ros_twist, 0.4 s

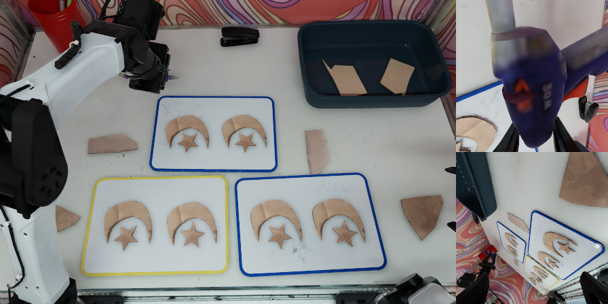R 168 -379 176, 50 40 -77, -80 -13 -59, 95. L 502 157 97, 44 -6 -89, 87 -20 45, 34. Camera -11 -3 718, 45 0 -89, -1 -100 -1

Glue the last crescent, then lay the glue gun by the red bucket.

right_twist: {linear: {x: 0.000, y: 0.000, z: 0.000}, angular: {x: 0.00, y: 0.00, z: 0.00}}
right_gripper: {position: 0.096}
left_twist: {linear: {x: 0.070, y: 0.094, z: -0.015}, angular: {x: -0.10, y: 0.10, z: 0.33}}
left_gripper: {position: 0.000}
